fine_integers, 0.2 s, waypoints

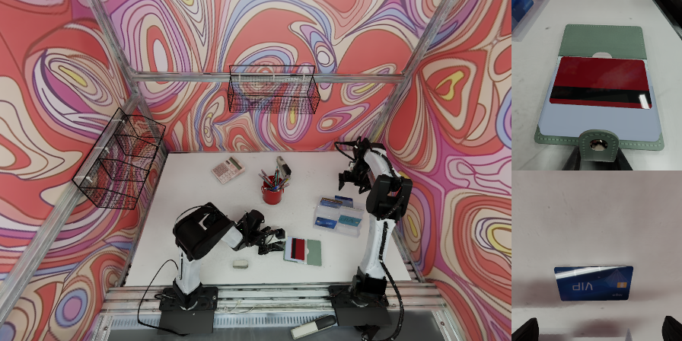R 422 -381 73, -11 2 -99, -23 -97 1, 89. L 184 -41 13, -10 -85 -51, -99 11 2, 21. Camera -124 74 888, 63 -1 -77, -2 -100 1
42163,-38146,7264,-31085,3700,1749,8888,18362,-4082,1291,14968,-16453,8296,2076

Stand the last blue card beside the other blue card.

42166,-37947,6464,-31050,3615,1702,8999,18428,-4127,1293,15079,-16378,8320,1388
